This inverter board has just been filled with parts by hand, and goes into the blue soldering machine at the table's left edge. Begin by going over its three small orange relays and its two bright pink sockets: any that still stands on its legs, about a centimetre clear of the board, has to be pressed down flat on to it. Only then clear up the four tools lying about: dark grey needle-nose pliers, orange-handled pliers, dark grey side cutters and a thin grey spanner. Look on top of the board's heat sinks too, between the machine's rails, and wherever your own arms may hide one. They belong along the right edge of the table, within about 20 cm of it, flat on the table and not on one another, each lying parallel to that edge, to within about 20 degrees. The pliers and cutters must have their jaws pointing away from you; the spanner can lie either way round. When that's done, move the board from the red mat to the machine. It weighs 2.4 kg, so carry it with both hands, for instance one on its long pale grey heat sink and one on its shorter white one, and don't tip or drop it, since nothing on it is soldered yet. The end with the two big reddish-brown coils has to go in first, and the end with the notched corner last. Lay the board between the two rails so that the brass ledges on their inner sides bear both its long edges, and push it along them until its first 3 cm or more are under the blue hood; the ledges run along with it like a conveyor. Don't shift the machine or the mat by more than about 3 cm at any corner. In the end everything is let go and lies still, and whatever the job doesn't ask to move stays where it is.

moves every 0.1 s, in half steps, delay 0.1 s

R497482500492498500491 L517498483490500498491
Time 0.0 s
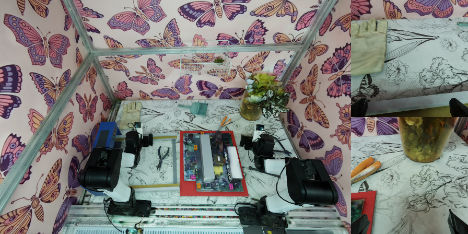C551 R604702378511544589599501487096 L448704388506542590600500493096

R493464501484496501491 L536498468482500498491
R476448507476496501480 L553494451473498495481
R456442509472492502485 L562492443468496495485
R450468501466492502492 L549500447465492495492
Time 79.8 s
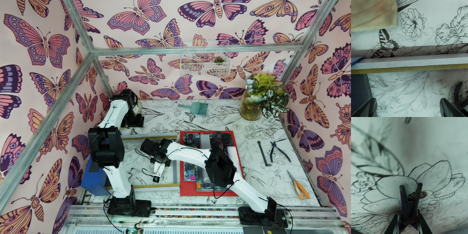C551 R475720349487595527403482517022 L440691387501599513600499498074

R499494496500500500482
R499494496500500500482
R499494496500500500482
R499494496
R499494496
R499494496
R500494497
R499494499
R497494500
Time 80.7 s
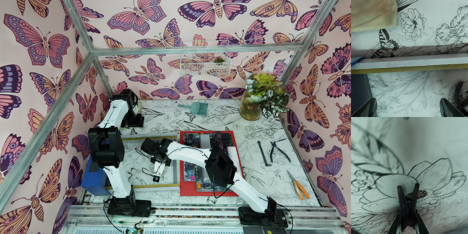C551 R475720349487595527403482517019 L440691387501599513600499498074

R497494500
R494494503
R493494504
R493494504
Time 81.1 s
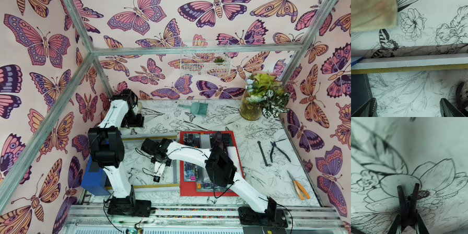C551 R476720349488596527403483517019 L440691387501599513600499498074

R493494504
R493496504
R493496504
R493496504
R493496504
R494498503
R494498503
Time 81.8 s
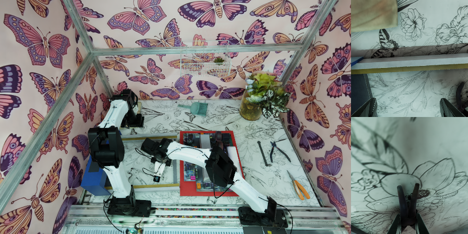C551 R476720349488596527403483517019 L440691387501599513600499498074

R497498503
hold
hold
hold
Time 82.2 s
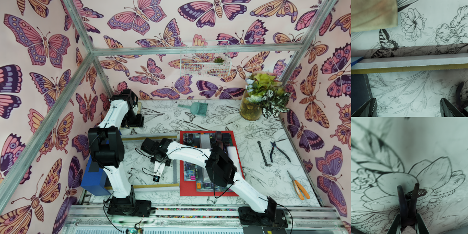C551 R475720349487595527403482517019 L440691387501599513600499498074

hold
R501472499 L510500496
R503444497 L518500493
R501416496500508506490 L531502489
R507406493497516508490 L541500485
R517422489496520507490 L541498488
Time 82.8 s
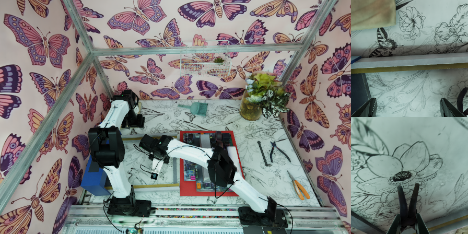C551 R473711350484594529404478518019 L442692386501599512600499498074

R519420488491526508490 L541492488
R520418486489532511490 L538488488506496500500
R519432488489530508490 L533486488507496502500
R531436483486532508490 L536486488507496502500
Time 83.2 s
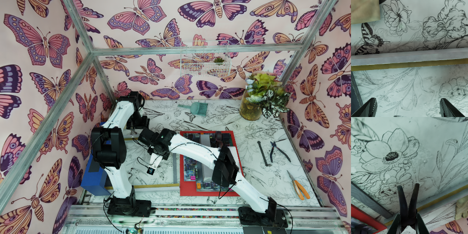C551 R474697350480593531409471530019 L448693384502599511600498497074

R546440478483534508490 L536488488506496500500
R547454477483530505490 L530488491504496501500
R561452480483534508490 L534490489
R575460480481536510490 L536490488
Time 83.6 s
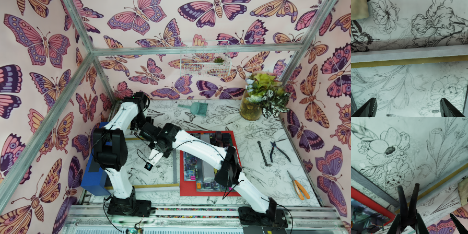C551 R477687349479593530417467545019 L453693383502599512600498498074

R571480481482532507490 L531490486
R568486484486534511490 L533490485
R567496485487536515490 L534490484504496501500
R560506484487532513490 L531490486504496501500
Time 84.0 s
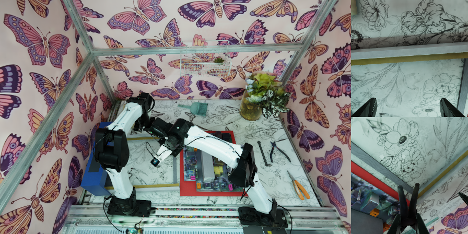C551 R490681346482594528427468561019 L459693381501599511600499498074

R561502488487534515490 L534490486504496501500
R560502492488536517490 L534490486506496500500
R558508488488532514490 L528490486504496501500
R562508487487534513490 L531490486
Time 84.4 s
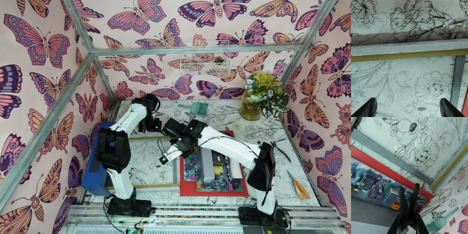C551 R503681345482595527440468574019 L465693379501599511600499498074

R564508485487536515490 L534488486504496501500
R558510485487532513490 L530488488504496501500
R565510484486534511490 L533490485
R567510485486534511490 L533490485504496501500
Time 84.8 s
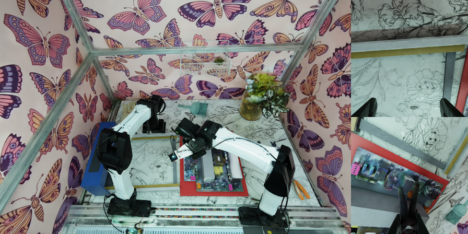C551 R515680343482595526456469584019 L470693378501599512600499497074

R562514484486530508490 L528490486
R567514483486532508490 L531490486
R571514481486536508490 L533490488
R564518480486532505490 L530490488
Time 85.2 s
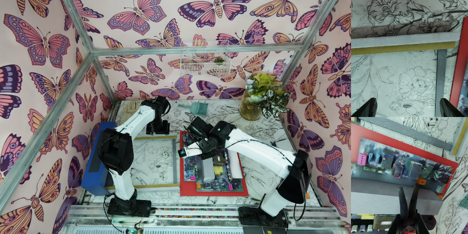C551 R526680342483595526473470591019 L475693376501599512600499498074

R570516480484534504490 L533490488
R574516478484534504490 L534490489
R571520476483532503490 L530490491
R577520473482534501490 L534490492
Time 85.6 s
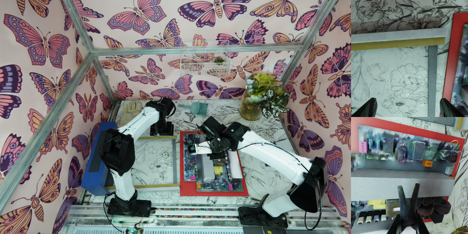C551 R538679341484595526491472596019 L481693374502599512600499497074

R577520473482534501490 L534492492
R568522473480530500490 L531494495
R574522470482532498490 L534498492
R577522467480534497490 L536502491
